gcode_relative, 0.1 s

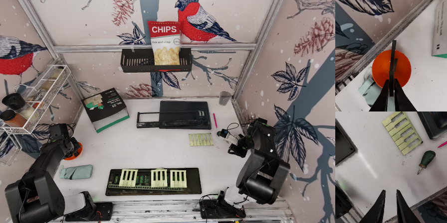R 249 -385 112, 19 28 -94, 82 -57 0, 20. L 271 458 106, 36 40 -84, 71 -71 -3, 9. Camera -131 -52 874, 65 -1 -76, -2 -100 0

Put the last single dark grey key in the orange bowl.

T1 G91 G1 X0.0 Y0.0 Z0.0 A0.0 B0.0 C0.0 S19.7
T2 G91 G1 X0.6 Y3.1 Z-0.9 A-0.1 B-0.2 C0.7 S3.3
